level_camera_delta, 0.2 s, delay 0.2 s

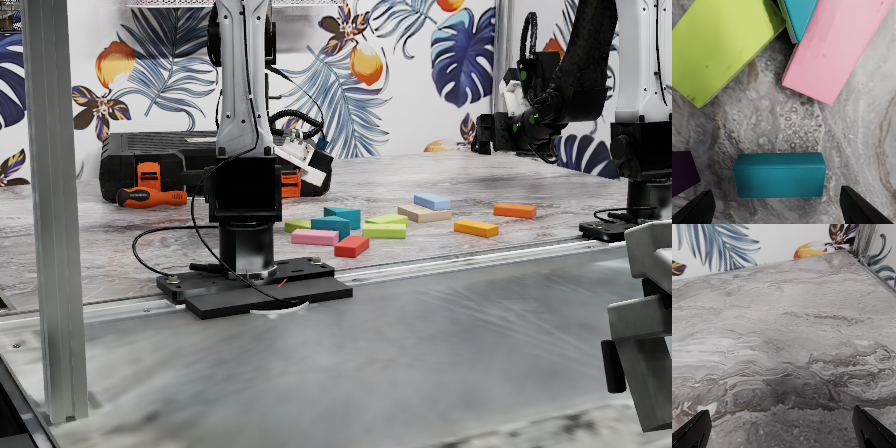R 285 293 1833, -30 42 86, 95 10 29, 91. L -118 323 1431, 0 100 0, 19 0 -98, 80. Camera 360, 0 23 97, 100 0 0

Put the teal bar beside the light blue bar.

R500500500500500500501 L500517500499500500501
